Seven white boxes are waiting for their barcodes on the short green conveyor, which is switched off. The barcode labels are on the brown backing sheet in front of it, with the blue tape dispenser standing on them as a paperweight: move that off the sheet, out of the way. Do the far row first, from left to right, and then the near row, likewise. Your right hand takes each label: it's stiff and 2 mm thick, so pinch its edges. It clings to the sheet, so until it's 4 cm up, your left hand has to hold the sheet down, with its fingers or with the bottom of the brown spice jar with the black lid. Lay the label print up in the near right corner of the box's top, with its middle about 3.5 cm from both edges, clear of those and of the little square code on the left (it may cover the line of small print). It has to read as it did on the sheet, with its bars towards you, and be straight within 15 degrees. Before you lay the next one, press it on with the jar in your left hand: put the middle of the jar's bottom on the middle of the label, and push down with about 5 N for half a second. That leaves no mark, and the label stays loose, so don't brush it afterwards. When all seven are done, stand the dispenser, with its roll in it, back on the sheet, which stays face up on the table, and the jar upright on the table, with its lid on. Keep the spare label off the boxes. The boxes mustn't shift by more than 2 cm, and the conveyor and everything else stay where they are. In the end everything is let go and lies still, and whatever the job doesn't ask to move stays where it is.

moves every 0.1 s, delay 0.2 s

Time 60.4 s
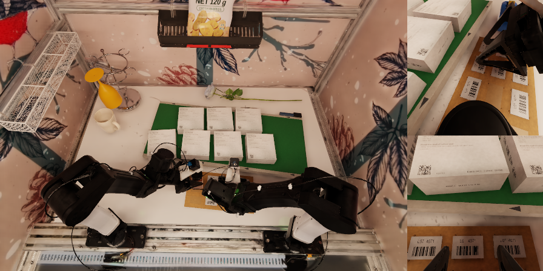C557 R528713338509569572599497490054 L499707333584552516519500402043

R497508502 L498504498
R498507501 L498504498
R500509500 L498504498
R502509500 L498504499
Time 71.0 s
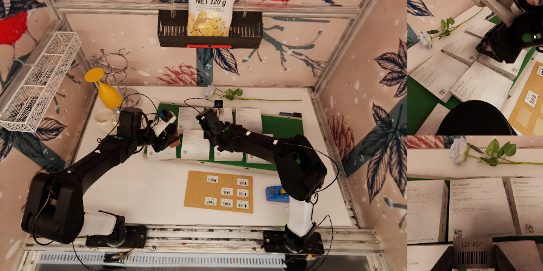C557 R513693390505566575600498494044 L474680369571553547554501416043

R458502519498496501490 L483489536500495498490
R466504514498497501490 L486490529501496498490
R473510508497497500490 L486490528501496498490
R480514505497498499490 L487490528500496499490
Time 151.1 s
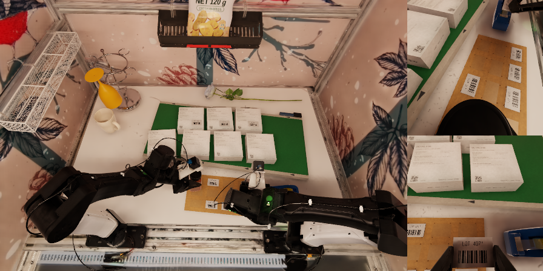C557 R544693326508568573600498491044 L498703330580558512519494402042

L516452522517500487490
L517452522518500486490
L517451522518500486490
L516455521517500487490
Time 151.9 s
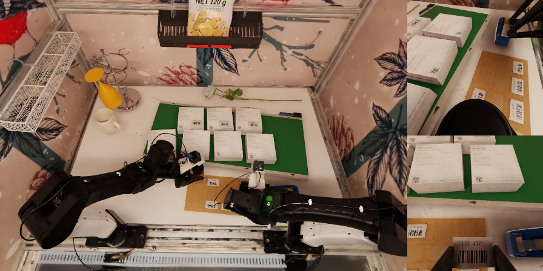C557 R543693326508568573600499491044 L501694335584551517519501402042

L504492505505500497490
L502495503503500498490
L501498502
hold
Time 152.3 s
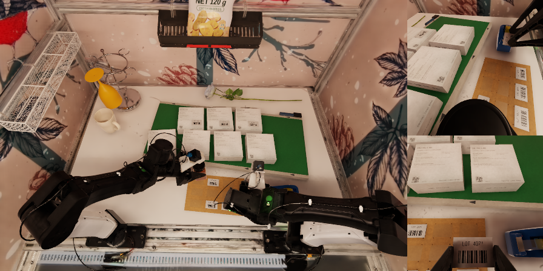C557 R544693326508568573600499491044 L502691336586547519519506402042

L499502500
L499503499
L499503499
L499503499
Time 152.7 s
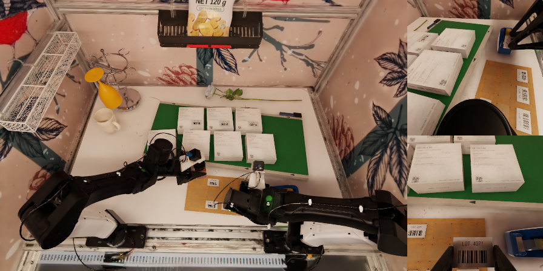C557 R544693326508568573600499491044 L502690336587546520519507402042

L499503499
L499503499
L499503499
L499503499
L499503499
L499503499
L499503499
R502501513 L495496500499498501490
R503500526500499499490 L492490501498496501490
R503500538500497500490 L487482503498493501490
R497498542500494501490 L485474505499492500490
R492496545500491502490 L484471506499491499490
R487495532501490502490 L490479505498493500490
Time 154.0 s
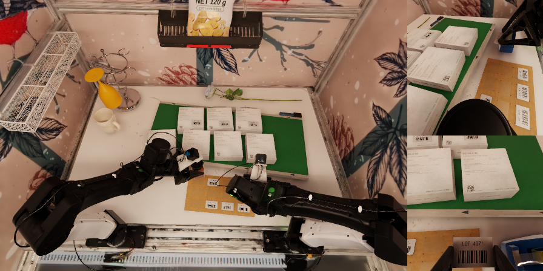C557 R548695335513569571599497485044 L499687337585547524524507403042

R484496533501489501490 L487483506497492500490
R481495537502490502490 L482485507496491501490
R483494546502492503490 L476482510497489500490
R473489549503492504490 L473480511498490499490
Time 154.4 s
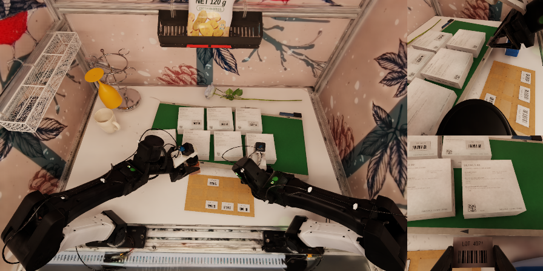C557 R548696345511570570599495489044 L494683339582548530531505405042

R460484548505491506490 L473484512498490499490
R454483545505491506490 L473490511497491500490
R450485535505492506490 L474493508497493499490
R448486525505493505490 L475492507498494499490
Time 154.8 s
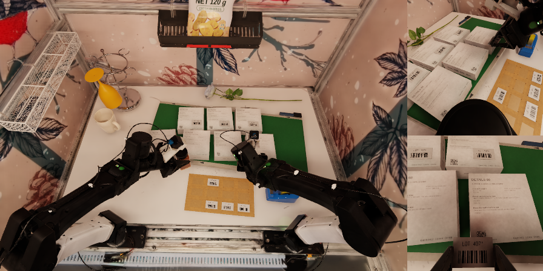C557 R543697358509571570600494493044 L484680344577549541544505410042

R445487518504494505490 L475491507499495498490
R459488512504496504490 L486491502
R462489511504499504490 L486492502500499499490
R462490508504500503490 L485492503500498499490
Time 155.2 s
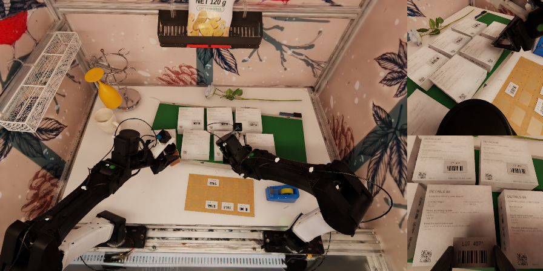C557 R528696364503571571600496500044 L474680348572550548554503416042

R453490508504499503490 L479491506500496498490
R465491505503500502490 L485489504
R468492505502501502490 L486489504501499498490
R466492506502501501490 L485489504501499498490
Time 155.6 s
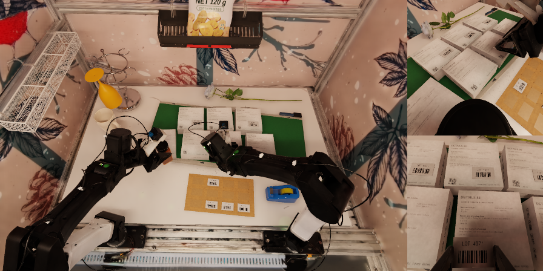C557 R516696365500570572600497502044 L467681351568552552561501420042

R455493506 L479488507501497499490
R466495503 L486489505
R468496503502500501490 L488489504501499499490
R468495504 L486491505500498498490
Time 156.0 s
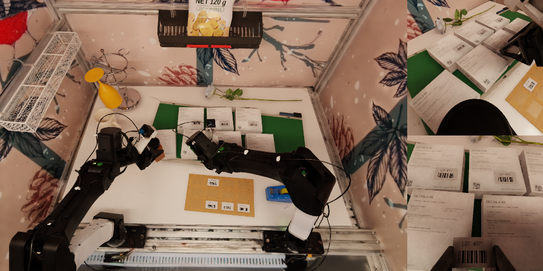C557 R504695366499569572600498503044 L459680353563552557566502425042

R457493506502500501490 L479492508499496498490
R465495503 L486492506
R467496501 L487493506500499498490
R467497502501500500490 L486493506500499498490
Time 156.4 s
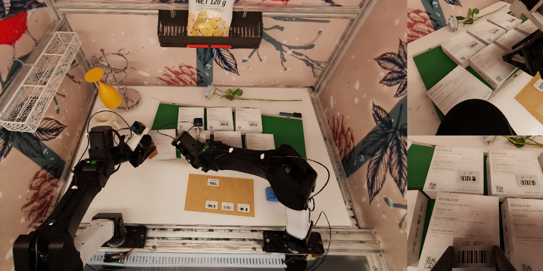C557 R493695367498569573600499504044 L452679356559553561572501430042

R457496504 L480493508500497498490
R468498501 L486492506
R469498500501499499490 L487492506500499499490
R468498501 L486493507500498498490
